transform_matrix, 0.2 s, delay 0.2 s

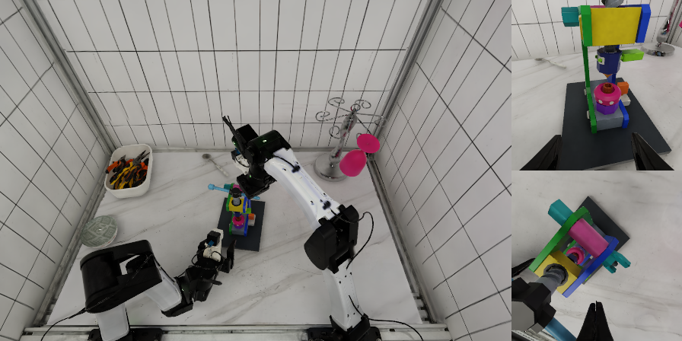R 362 -55 221, 19 13 -97, 57 -82 0, 0. L 272 41 85, 93 -29 -21, -30 -95 0, 63. Camera -126 -65 893, 65 0 -76, 0 -100 -1
right matrix: 0.801 0.568 0.188 0.362 0.553 -0.823 0.131 -0.055 0.229 -0.001 -0.973 0.221; gripper: 0.000
left matrix: 0.200 -0.301 0.932 0.272 -0.066 -0.954 -0.294 0.041 0.977 -0.003 -0.211 0.085; gripper: 0.063

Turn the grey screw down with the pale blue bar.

right matrix: 0.713 0.690 0.121 0.302 0.681 -0.724 0.113 -0.016 0.166 0.002 -0.986 0.213
left matrix: 0.200 -0.300 0.933 0.272 -0.066 -0.954 -0.293 0.041 0.977 -0.003 -0.211 0.085; gripper: 0.064
